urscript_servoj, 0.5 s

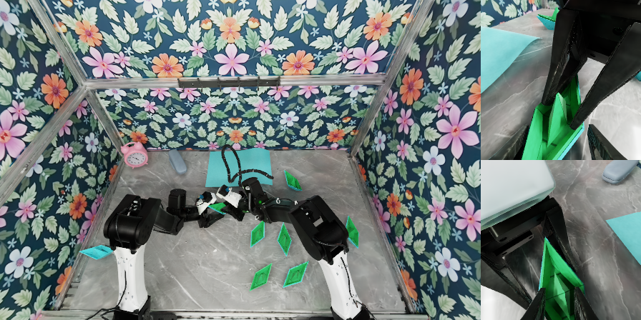R joints 35 127 75 12 -30 -23, 402 76 46, 26 79 -56, 95 -32 -1, 27. L joints -10 124 48 40 54 29, 398 101 25, 34 -87 -36, -93 -37 2, 60. Camera -85 -24 910, 65 4 -76, 2 -100 -3
servoj([0.6147, 2.2194, 1.3155, 0.2102, -0.5196, -0.3958]) # right
rq_move(181) # right
servoj([-0.1705, 2.1694, 0.8424, 0.7001, 0.9380, 0.5046]) # left
rq_move(92) # left

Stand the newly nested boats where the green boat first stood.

servoj([0.6397, 2.1935, 1.4742, -0.0993, -0.4354, -0.4221]) # right
rq_move(50) # right
servoj([-0.0774, 1.9539, 0.7216, 0.5968, 0.9625, 0.5280]) # left
rq_move(53) # left
